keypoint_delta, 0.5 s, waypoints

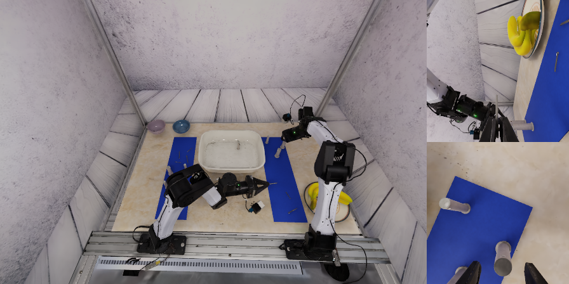R 388 771 689, -18 87 45, 94 2 34, 39. L 208 739 380, 99 1 13, -1 100 -1, 3. Camera 862, -3 76 65, 100 4 0

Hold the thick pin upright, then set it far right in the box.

R501504500497501498505501501 L500500500500495500500504500
